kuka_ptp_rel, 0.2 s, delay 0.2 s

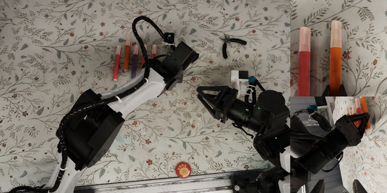R joints 16 62 12 31 -32 80, 261 -128 144, 60 75 -27, -19 -20 -96, 36. L joints -47 131 96 -28 -18 -33, 399 -52 28, 51 -11 -85, -18 -98 2, 14. Camera 50 46 849, 30 -2 -96, -9 -100 -1

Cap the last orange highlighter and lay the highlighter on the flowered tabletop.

R: PTP_REL {A1 -0.03, A2 -0.02, A3 -0.08, A4 0.05, A5 -0.02, A6 0.00}
R: GRIP(35.6)
L: PTP_REL {A1 0.00, A2 0.06, A3 0.07, A4 0.02, A5 -0.12, A6 0.19}
L: GRIP(0.0)
